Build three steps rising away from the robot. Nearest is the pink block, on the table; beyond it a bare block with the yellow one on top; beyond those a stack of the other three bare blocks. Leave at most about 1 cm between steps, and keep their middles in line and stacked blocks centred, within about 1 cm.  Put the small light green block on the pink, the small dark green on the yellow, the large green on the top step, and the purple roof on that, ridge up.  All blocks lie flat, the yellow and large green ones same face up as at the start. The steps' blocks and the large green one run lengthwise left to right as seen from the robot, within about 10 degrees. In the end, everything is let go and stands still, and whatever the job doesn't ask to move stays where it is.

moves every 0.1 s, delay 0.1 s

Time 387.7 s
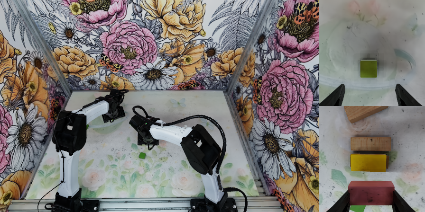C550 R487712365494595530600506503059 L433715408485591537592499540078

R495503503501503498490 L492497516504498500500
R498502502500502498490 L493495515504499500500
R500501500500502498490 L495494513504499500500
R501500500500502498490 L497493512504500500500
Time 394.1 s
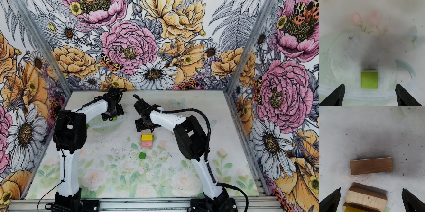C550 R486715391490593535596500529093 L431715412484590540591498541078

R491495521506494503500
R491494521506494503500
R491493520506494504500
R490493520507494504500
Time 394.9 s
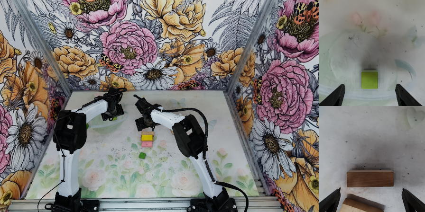C550 R485718395487593535593499536093 L431715412484590540591498541078

R492489513505498504500
R492489512505498504500
R493490511505499503500
R496494507503499502500
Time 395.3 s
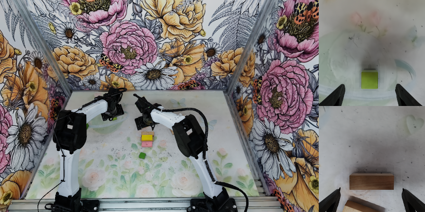C550 R484716397485591538593500537093 L431715412484590540591498541078

R498497503
hold
hold
hold
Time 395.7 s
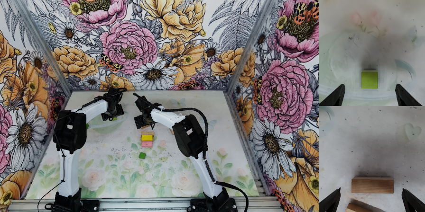C550 R483715399483590540593500538093 L431715412484590540591498541078

R501506500
R501510500499501499500
R501513500
R502516499498501498500
R502514499
R501512499498500499500
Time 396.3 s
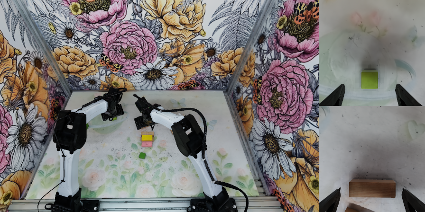C550 R483719399484591539593500538093 L431715412484590540591498541078

R501509499
R501510499
R501510499
R501508499
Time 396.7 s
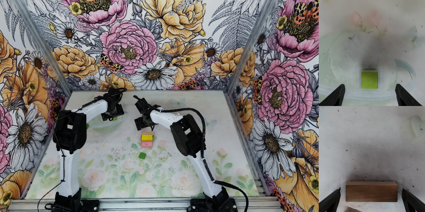C550 R483721399485591538593500538093 L431715412484590540591498541078

R501506498
R502506497
R502506497
R503506497
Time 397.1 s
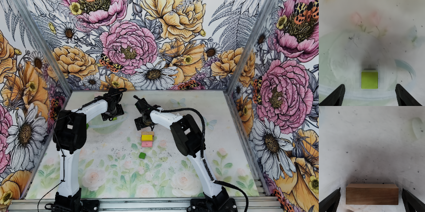C550 R483721400484591539593500538093 L431715412484590540591498541078

R503506496
R503506497
R502505497
R502505497
R502505497
R502503497
R501502498
hold
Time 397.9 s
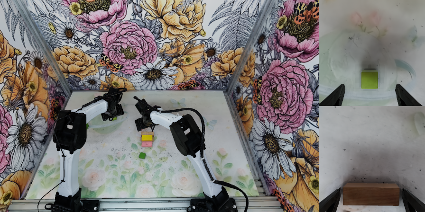C550 R483723399485591538593500538093 L431715412484590540591498541078

hold
hold
R500499500500500500460
R500499500500500500460
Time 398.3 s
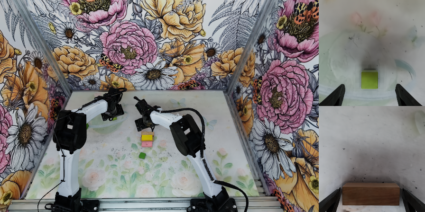C550 R484723399485592537593500538085 L431715412484590540591498541078

R500499500500500500460
R500499500500500500460
R499495500500500500460
R499492500500500500460
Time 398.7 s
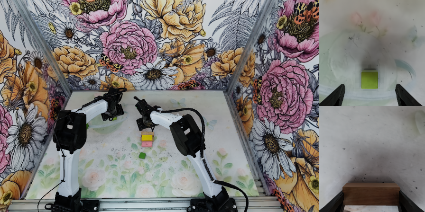C550 R483723399485592537593500538074 L431715412484590540591498541078

R500478500502500501490
R500465500503500502490
R500462494503503502490
R500459489503505503490
R501459483504510503490
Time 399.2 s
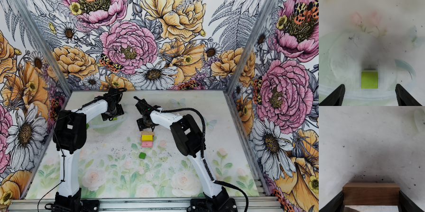C550 R484721398486592537593500537074 L431715412484590541591498541078

R502463477503516503490
R501471473503519502490
R501476475503519502490
R504478479503518502490
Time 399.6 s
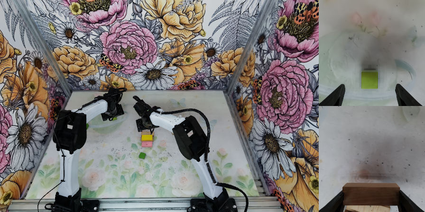C550 R484716391489592539596500527074 L431715412484590541591498541078

R505478488503515502490
R505479492504514502490
R504481493504512502490
R503483491504511502490
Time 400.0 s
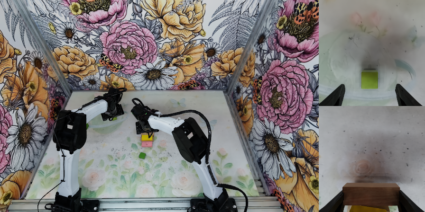C550 R485716387494592539599501515074 L431715412484590541591498541078

R502483491504510502490
R501482492504510502490
R501481493505510502490
R501480495505508502490
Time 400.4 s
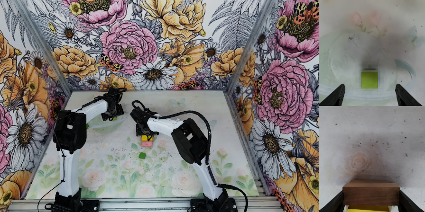C550 R486718383497592539600500507074 L431715412484590541591498541078

R501479497505506502490
R501478500505505502490
R500478502505504502490
R500478502505503501490
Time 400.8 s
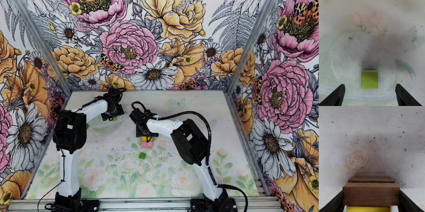C550 R486718382498592539600501503074 L431715412484590541591498541078

R500478501504502501490
R500481501504502501490
R500487500
R500495500
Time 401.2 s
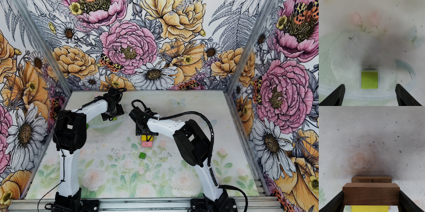C550 R486713383498590542600502501074 L431715412484590541591498541078

hold
R500503500
R500502500
R499502501
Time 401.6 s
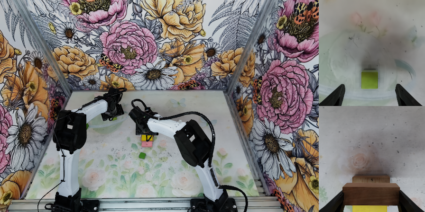C550 R486712382498590543600502500074 L431715412484590541591498541078

R499502501
R499502501
R499502501
R499502501
R499502501
R499502501
R499507501499499500490 L500506500499500500475
R498511501498499499490 L500511500498500500475
R498514501 L499514500498499500485
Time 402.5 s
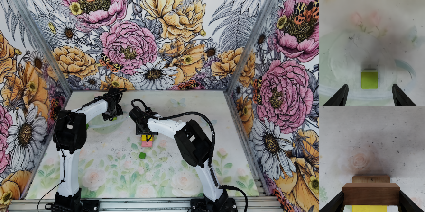C550 R486712382498590543600502500074 L431715412484590541591498541061

R499516500 L500517500
R500517499498499499490 L500519500497500500500
R499516500498499499490 L500522500496500500500
R500516499 L499523500496500500500
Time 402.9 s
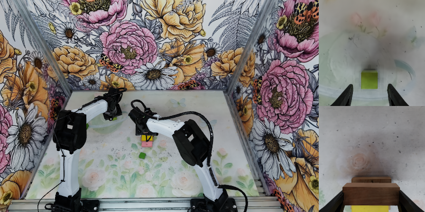C550 R486714383499591542600501500074 L431715412484590541591498541053

R500517499497499499490 L500526500496500500500
R500516499 L500529500495500500500
R499513499 L500528500495500500500
R499512499 L499526499496500500500
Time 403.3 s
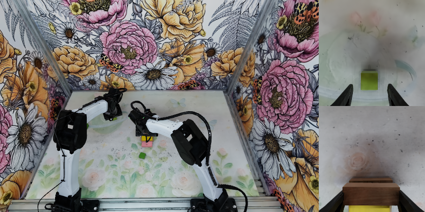C550 R486717383500591542600500500074 L431716412484590540591498541053

R500511499 L500522500497500500500
R500511499 L500520501497500500500
R500511498 L499520500496500500500
R501511498 L499520499496500500500
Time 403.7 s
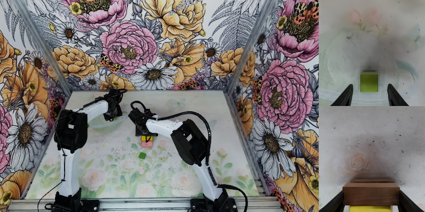C550 R486717383499591542600500500074 L431717412484590540591498541053

R501509498 L500518499497500500500
R502507498 L500510501
R502505498 L500502502
R502504498 L500499502
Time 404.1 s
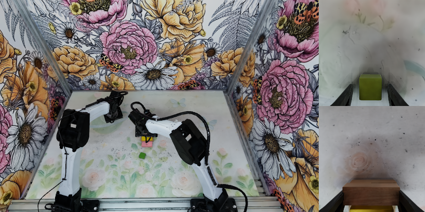C550 R485719383499591541600501501074 L431722411484592537591500541053

R501502499
R501502499
R501501499
R501501499
R501501499
R501501499
R501501499
hold
R501501499
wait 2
R501501499500501499520 L500499500500500500460
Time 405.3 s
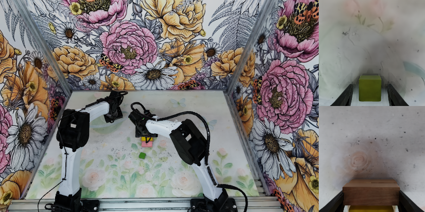C550 R485719382499591540600501502074 L431722412484591537591500541053

R501501499500501499520 L500499500500500500460
R501501500500501499519 L500499500500500500465
R501499501 L500499500500500500471
R501489501 L500495500500500500471
